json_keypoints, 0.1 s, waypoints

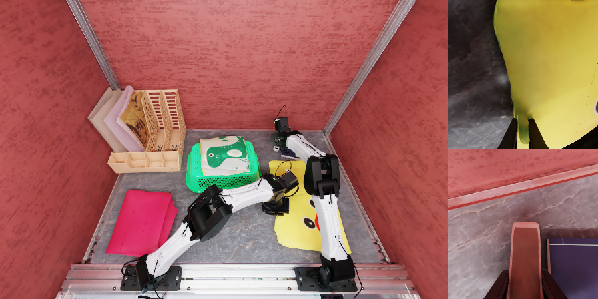R 633 -250 35, 61 -16 -78, -25 -97 1, 30. L 227 -179 25, -10 -34 -93, -23 -90 36, 9. Camera -54 59 797, 63 -1 -77, 0 -100 1
{"right": {"points": [560.3, -230.6, 128.2, 639.5, -225.5, 34.7, 627.0, -274.4, 35.1]}, "left": {"points": [239.4, -138.2, 136.7, 224.1, -192.3, 29.7, 230.8, -166.3, 19.4]}}

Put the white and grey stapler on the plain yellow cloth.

{"right": {"points": [560.0, -230.3, 137.6, 638.3, -229.4, 44.2, 627.7, -270.6, 44.5]}, "left": {"points": [238.0, -135.9, 139.2, 224.8, -182.4, 28.9, 229.4, -164.1, 22.5]}}
